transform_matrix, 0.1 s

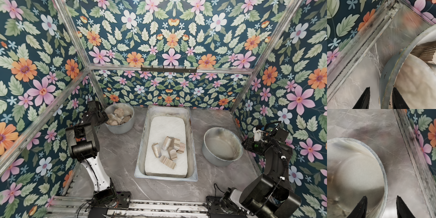R 269 -448 182, 56 -1 -83, -26 -95 -17, 39. L 466 498 106, 52 22 -83, 57 -81 14, 30. Camera -118 34 865, 69 2 -72, 4 -100 1
right matrix: 0.784 -0.260 0.563 0.269 -0.310 -0.951 -0.008 -0.448 0.538 -0.169 -0.826 0.182; gripper: 0.039
left matrix: 0.640 0.566 0.519 0.466 0.543 -0.812 0.216 0.498 0.544 0.143 -0.827 0.106; gripper: 0.030

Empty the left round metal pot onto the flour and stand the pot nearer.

right matrix: 0.784 -0.260 0.563 0.269 -0.310 -0.951 -0.007 -0.448 0.538 -0.169 -0.826 0.182; gripper: 0.040
left matrix: 0.629 0.576 0.522 0.467 0.545 -0.806 0.233 0.498 0.555 0.138 -0.820 0.107
